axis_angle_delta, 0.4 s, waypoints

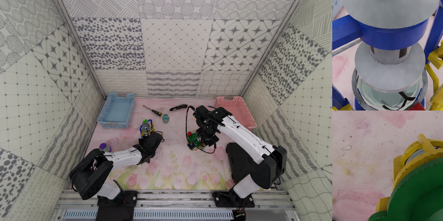R 240 -151 181, 1 -1 -100, 84 54 0, 22. L 328 173 99, 84 19 -51, 22 -98 -2, 4. Camera -112 59 886, 63 0 -77, 1 -100 1

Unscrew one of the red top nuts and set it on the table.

right position: 0.0 0.1 0.9; rotation: 0.00 0.02 1.00 29.8; gripper: 1.6
left position: 0.1 0.0 0.2; rotation: -0.46 -0.87 0.16 0.8; gripper: 0.0
